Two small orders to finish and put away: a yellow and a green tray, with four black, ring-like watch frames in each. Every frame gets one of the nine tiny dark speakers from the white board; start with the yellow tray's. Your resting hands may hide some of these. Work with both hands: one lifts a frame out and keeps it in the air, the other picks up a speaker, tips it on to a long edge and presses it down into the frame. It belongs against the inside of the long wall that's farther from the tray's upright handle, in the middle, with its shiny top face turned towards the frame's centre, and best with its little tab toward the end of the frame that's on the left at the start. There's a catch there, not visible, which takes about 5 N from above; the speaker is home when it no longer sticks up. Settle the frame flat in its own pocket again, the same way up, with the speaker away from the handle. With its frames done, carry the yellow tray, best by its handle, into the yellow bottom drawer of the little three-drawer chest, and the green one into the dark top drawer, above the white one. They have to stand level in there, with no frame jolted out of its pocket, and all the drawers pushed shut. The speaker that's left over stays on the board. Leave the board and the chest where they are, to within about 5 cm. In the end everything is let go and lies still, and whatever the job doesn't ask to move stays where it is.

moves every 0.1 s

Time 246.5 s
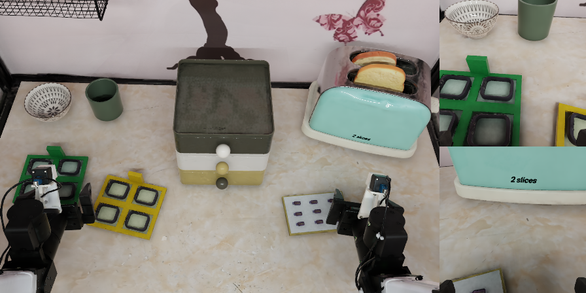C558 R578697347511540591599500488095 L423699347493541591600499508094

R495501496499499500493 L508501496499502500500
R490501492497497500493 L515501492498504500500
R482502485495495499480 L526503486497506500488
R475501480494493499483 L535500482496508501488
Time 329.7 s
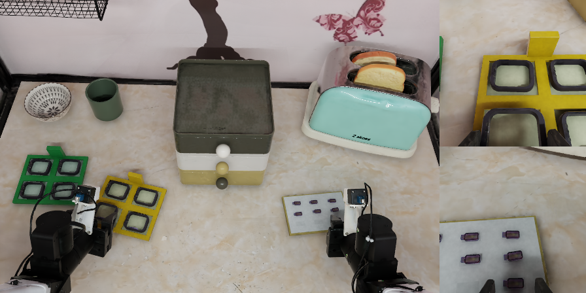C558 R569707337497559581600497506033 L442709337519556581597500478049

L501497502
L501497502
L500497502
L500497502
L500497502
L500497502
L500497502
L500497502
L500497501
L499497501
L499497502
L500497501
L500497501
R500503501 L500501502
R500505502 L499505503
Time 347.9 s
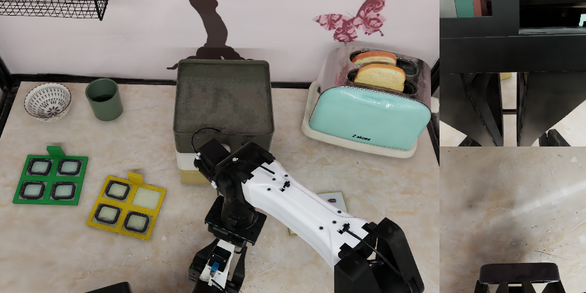C558 R509696319495598483592498461013 L513698318540514591591502460049

R502497500 L500497500
R500497501 L500497500
R500498502 L501498500
R500499502 L500498500
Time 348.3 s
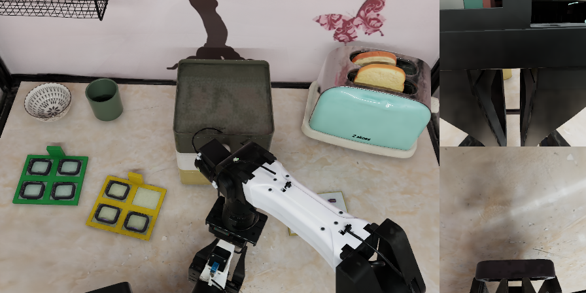C558 R510695319495598483592498461013 L513698318540513591591502460049

L500498500
R499499502 L500498500
hold
hold
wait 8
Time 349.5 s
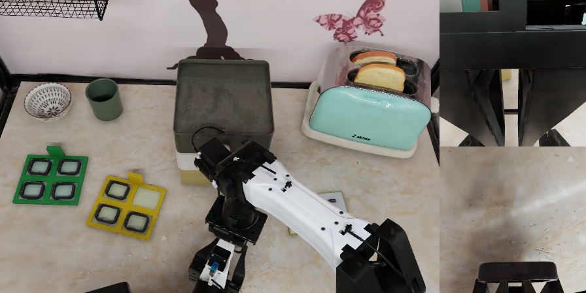C558 R509695319495598484592499461013 L513698318540513591591502460049

hold
R501502500
R501502501
R501503500
R501504500
R501504500
R502505501
R501506501
R501507501
R502508501
R502509501
R503510501
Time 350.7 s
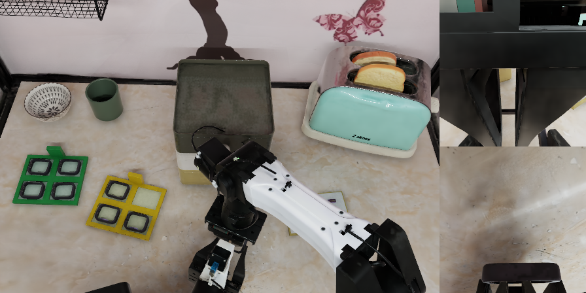C558 R509695320494599484592500461013 L513698318540513591591502460049

R504510501
R505513501
R506515502
R506517502 L500499499
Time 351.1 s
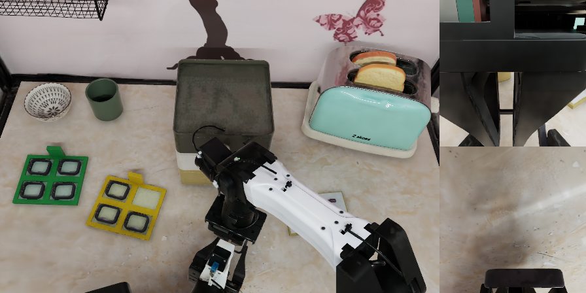C558 R509696321493599485592501461013 L513698318540513591591502459049

R506519502 L500497499
R507519500498498498490 L499496500
R507520500498498498490 L499494500
R508521501498498498490 L499492500
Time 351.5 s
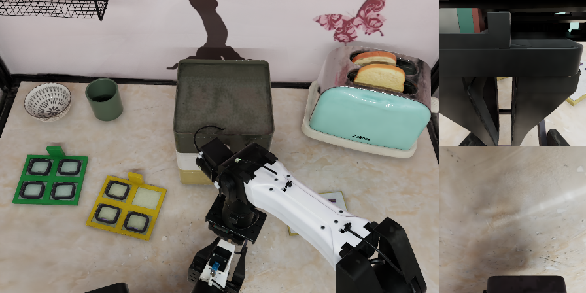C558 R509697321492599486592502461013 L513698318540515590591503459049

R508522502498499497490 L499490500
R509523503498499497490 L499487501502499496490
R510525505498499497490 L499485501503499495490
R511526506498499496490 L499484501503499495490
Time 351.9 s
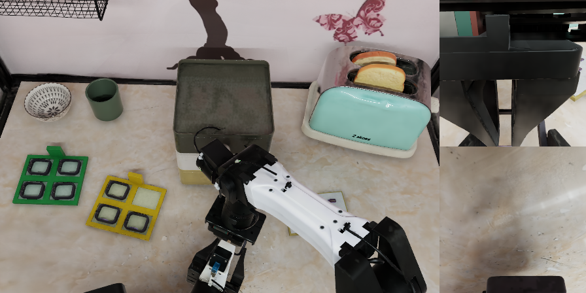C558 R508698321491598485592503461013 L512699318540517590591505459049

R512528507499499496490 L500482501503499494490
R513530508499499496490 L500480501503499494490
R513532509499499495490 L500479501503499493490
R514532511499500495490 L501476501504498492490
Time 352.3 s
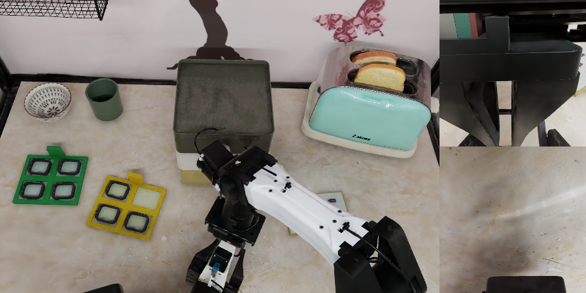C558 R508699320490598484592504462013 L512700317540519590591506458049

R515534512499500494490 L501473501505498491490
R517536513499500494490 L501472501505498491490
R517538514500499493490 L501470501505498490490
R519539515501499493490 L501467501505498489490
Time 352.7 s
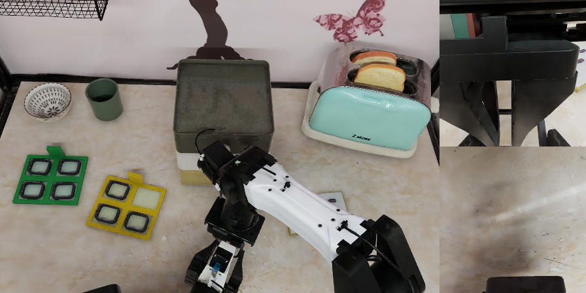C558 R507700320488598482592504462013 L511701317540521589590508458049

R520540516501500492490 L502465501506498488490
R500500500500500500490 L500500500500500500490
R500500500 L500500500500500500490
hold
